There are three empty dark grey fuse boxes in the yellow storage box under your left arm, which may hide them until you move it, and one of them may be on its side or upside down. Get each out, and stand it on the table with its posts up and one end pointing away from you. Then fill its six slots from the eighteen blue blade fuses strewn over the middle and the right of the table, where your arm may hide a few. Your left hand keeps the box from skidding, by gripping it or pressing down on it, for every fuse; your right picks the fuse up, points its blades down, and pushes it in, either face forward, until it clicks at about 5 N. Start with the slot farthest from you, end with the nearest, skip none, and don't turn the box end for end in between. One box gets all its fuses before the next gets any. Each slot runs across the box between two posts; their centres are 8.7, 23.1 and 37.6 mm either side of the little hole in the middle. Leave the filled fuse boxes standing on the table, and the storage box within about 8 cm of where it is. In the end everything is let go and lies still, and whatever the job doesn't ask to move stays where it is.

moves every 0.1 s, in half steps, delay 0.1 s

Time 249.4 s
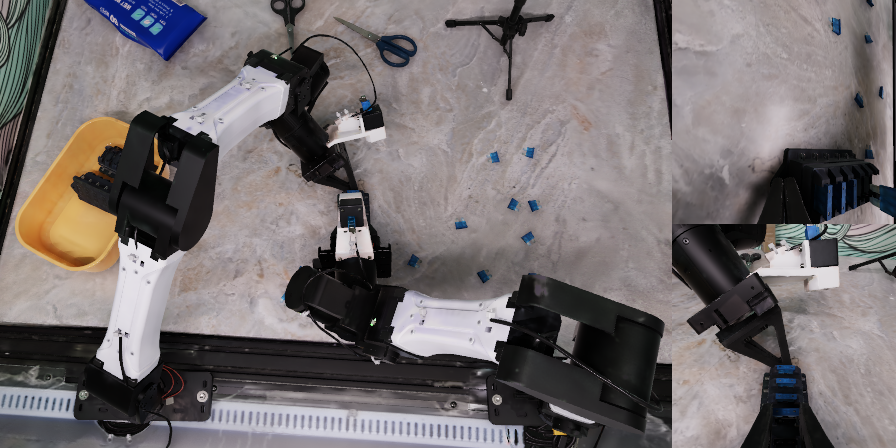C572 R505695320499538592600496502017 L504708336560569458511441420000

R504530496493498495490 L478542504504502516500
R502530496493498495490 L478542504504502516500
R502528496493498495490 L480542504504502516500
R502526496493498495490 L480542504504502516500
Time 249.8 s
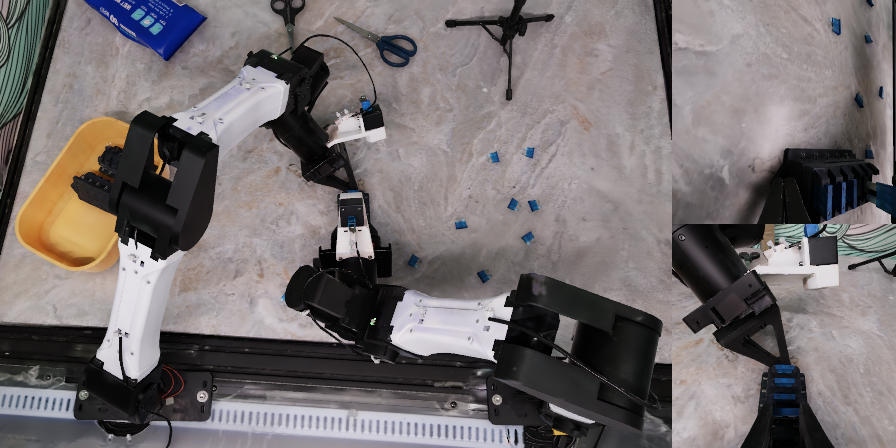C572 R505696321500539592600496502017 L504708336560569458511441420000

R502526496493498495490 L478542504504502516500
R500524496494498497490 L478542504504502516500
R502522496496498496490 L480542504504502516500
R502514496 L478542504504502516500
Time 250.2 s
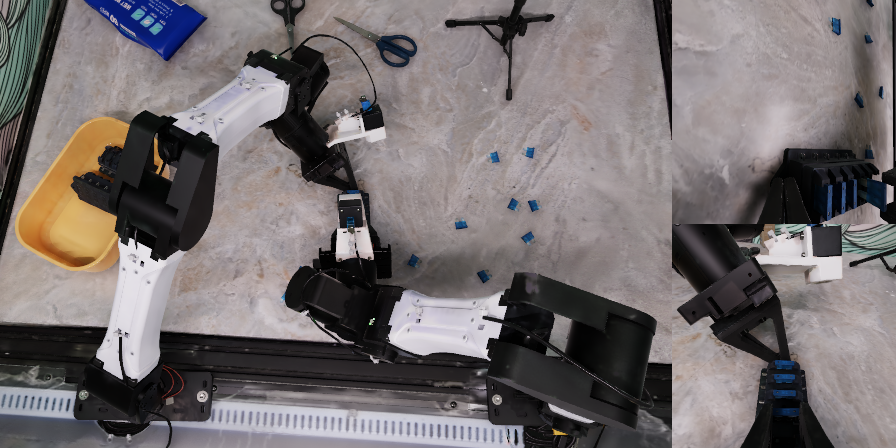C572 R505698320500540592600494502017 L504708336560569458511441420000

R502506498 L478542504504502516500
R502504498 L480542504504502516500
R502504498 L478542504504502516500
R502504498 L478542504504502516500
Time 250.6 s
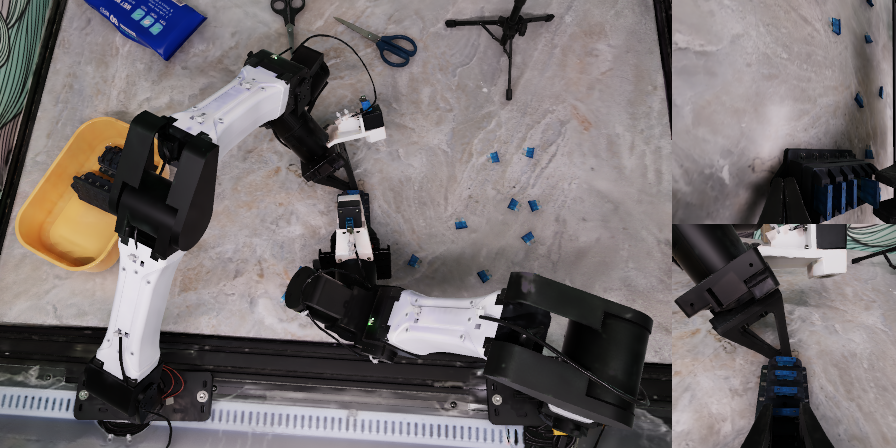C572 R505699320500541591600494503017 L504708336560569458511441420000

L480542504504502516500
L480542504504502516500
L480542504504502516500
L478542504504502516500
R502504500500500500504 L478542504504502516500
R500506500 L480542504504502516500
R500510500500500500514 L480542504504502516500
R500512500 L478542504504502516500
R500508500500500500509 L478542504504502516500
